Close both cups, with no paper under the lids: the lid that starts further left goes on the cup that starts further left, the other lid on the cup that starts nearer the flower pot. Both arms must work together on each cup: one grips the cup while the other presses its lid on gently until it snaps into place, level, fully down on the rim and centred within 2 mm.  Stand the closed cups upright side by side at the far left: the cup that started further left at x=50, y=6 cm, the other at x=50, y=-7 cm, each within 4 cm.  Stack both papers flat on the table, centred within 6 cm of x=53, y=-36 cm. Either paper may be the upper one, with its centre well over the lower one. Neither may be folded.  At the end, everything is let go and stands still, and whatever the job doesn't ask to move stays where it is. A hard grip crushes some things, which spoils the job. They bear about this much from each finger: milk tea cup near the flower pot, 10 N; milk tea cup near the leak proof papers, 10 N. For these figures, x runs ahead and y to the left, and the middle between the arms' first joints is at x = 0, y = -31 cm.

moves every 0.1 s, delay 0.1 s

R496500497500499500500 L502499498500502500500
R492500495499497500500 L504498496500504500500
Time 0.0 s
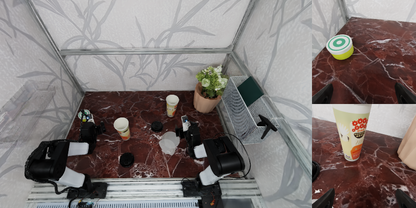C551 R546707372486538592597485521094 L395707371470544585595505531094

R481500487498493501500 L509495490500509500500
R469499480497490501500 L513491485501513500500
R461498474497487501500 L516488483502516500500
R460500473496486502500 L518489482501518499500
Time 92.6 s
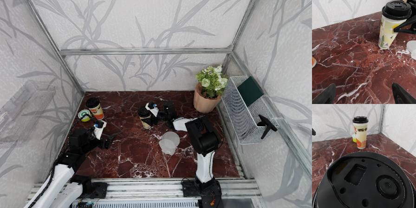C551 R479692379408527528529500596079 L433685343543549576588499452086

hold
hold
hold
hold
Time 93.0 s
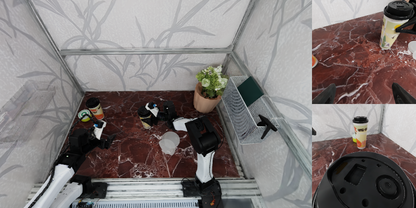C551 R479692379408527528529500596079 L432685344542548577588500453086

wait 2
R500495500
R500490500
R500479500
R499467501
R488457507501503501500
R477451512502505501500
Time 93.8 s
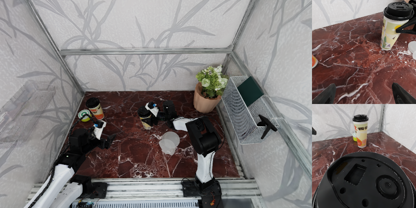C551 R479691379408529527529502596079 L432685344542548577588500453086

R467460517502508501500
R460473516500510500500
R466486515498510500500
R467498520497512499500
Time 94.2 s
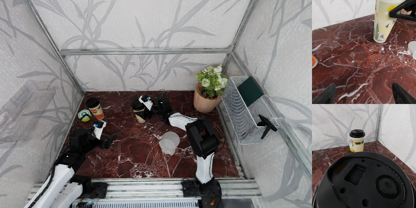C551 R469677383409524533533498594079 L432685344542548577588500453086

R467506524496513498500
R465504524497513498500
R462500523498513499500
R462498523498514499500
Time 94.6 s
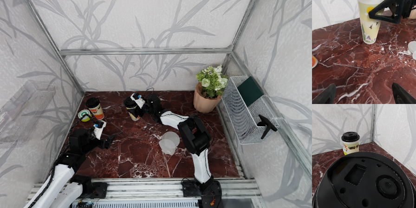C551 R457679388412526541542499591079 L432685344542548577588500453086

R463499524498514499500
R463502525498515499500
R463505524498515499500
R468506521498513499500
